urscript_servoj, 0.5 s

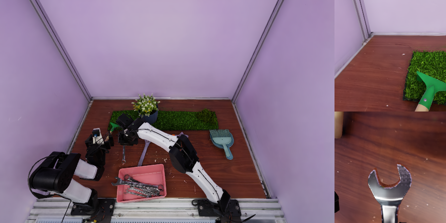R joints 55 139 128 -52 -12 51, 301 191 95, 8 47 -88, 15 -88 -45, 13. L joints -6 90 8 74 -22 4, 344 335 115, 95 28 -14, 27 -96 -12, 93. Camera -132 -65 886, 65 1 -76, 1 -100 -1
servoj([0.9568, 2.4248, 2.2348, -0.9075, -0.2087, 0.8855]) # right
rq_move(218) # right
servoj([-0.0970, 1.5688, 0.1373, 1.2900, -0.3774, 0.0746]) # left
rq_move(0) # left

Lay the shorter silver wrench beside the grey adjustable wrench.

servoj([0.9602, 2.4818, 2.1501, -0.7857, -0.1846, 0.9733]) # right
rq_move(255) # right
